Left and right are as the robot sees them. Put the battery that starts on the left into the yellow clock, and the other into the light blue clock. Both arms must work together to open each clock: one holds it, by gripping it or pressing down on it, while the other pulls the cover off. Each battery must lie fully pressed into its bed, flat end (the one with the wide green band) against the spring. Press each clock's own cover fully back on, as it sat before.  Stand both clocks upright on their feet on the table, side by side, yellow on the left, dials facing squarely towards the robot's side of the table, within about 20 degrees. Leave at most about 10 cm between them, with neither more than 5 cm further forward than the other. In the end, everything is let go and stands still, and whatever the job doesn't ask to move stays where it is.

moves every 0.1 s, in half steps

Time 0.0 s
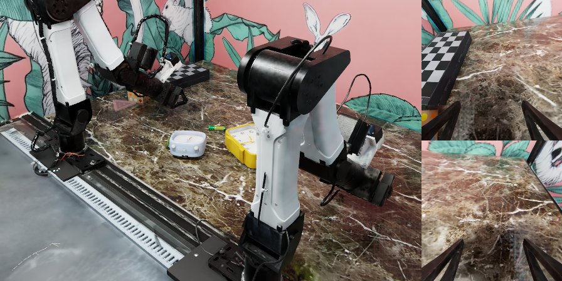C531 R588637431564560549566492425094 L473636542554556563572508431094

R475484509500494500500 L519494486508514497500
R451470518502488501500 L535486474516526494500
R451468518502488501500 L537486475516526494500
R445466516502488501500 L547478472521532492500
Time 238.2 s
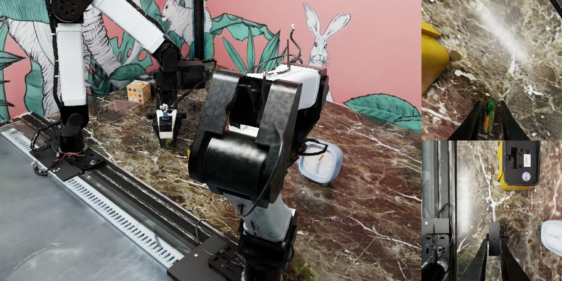C531 R526621415476591534567490573019 L471645482500597474400498493028

L502498501500500500494
L502498501500500500494
L502498501501500498494
L502498501500500500494
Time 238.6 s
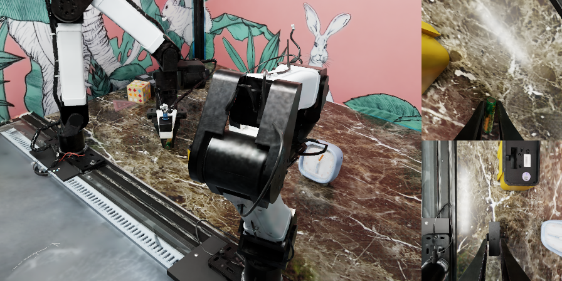C531 R526621415476591534567490573019 L471645482500597474400498493020

L502498501500500500494
L502498501500500500494
L502498501500500500494
L502498501500500500495
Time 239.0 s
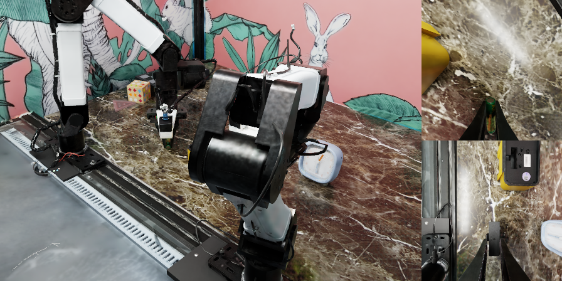C531 R526621415476591534567490573019 L471645482500597474400498493014

L502498501500500500495
L502498501500500500495
L502498501500500500495
L500500500500500500507
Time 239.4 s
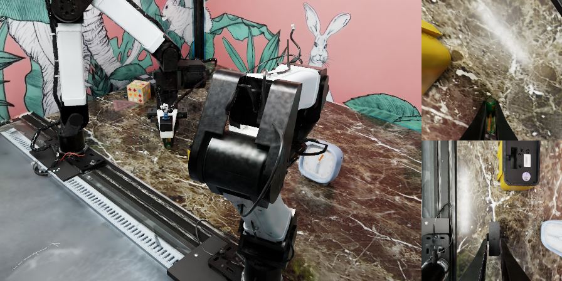C531 R526621415476591534567490573019 L472645482500597474400499493013

hold
hold
hold
L498476499
L498450499
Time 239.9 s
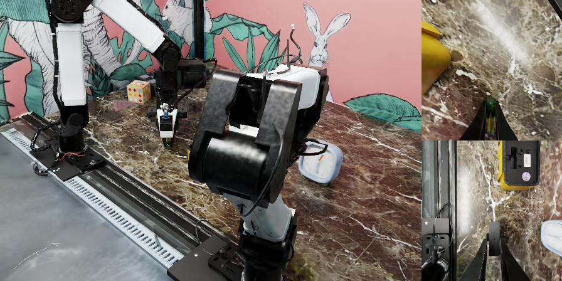C531 R526621415476591534567490573019 L471644482500597474400498493013

L516426487493486495500
L532410472487472490500
L544412454479460489500
L552418440472454490500
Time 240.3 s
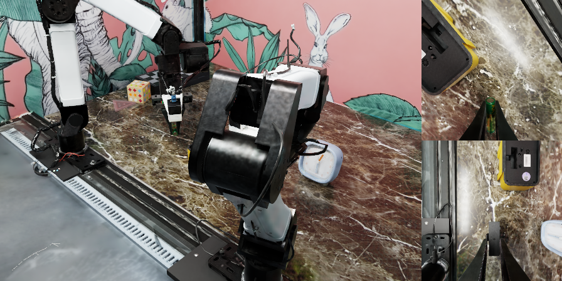C531 R526621415476591534567490573019 L477632479507595471402502481013

L558434436472452490500
L565442434472452490500
L554456449477460488500
L567460450478460484500
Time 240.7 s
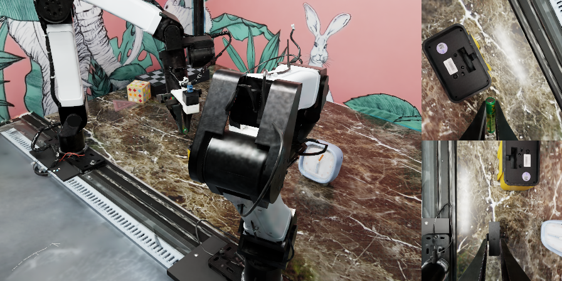C531 R526621415476591534567490573019 L484627470514592462408499462013

L578462451477456482500
L571466456482464481500
L575474458481464479500
L572482464481464479500
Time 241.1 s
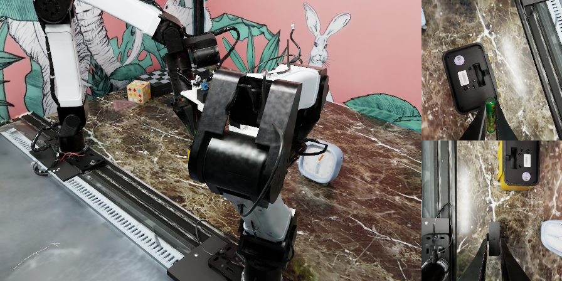C531 R526621415476591534567490573019 L492625463524588459416498446013

L569488462482466481500
L549490471485476485500
L544498478487478486500
L538506483488480486500
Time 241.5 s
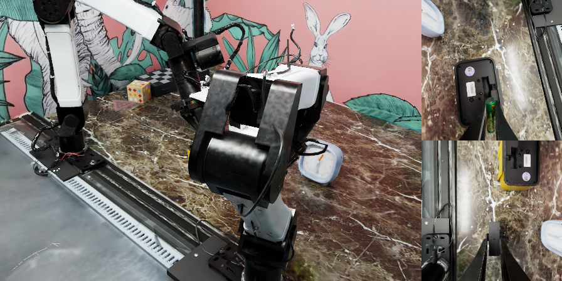C531 R526621415476591534567490573019 L498625459533585458423498436013

L534510482490482487500
L534508482490486487500
L536506487493486486500
L533506490493488486500
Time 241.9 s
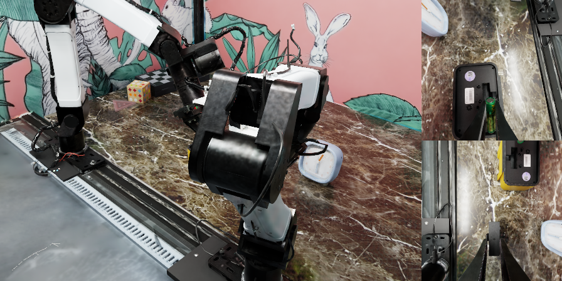C531 R526621415476591534567490573019 L500627456537583457428496430013

L531506489495488487500
L531506489495488487500
L527504492497492488500
L523500497498494488500
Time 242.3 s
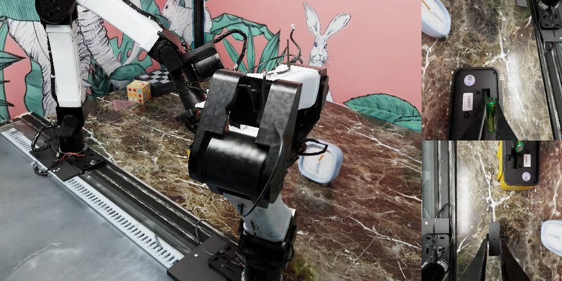C531 R526621415476591534567490573019 L502628455540581457432495427013

L520498500500496489500
L517496501500498489500
L515498500502498490500
L513498501502498490500
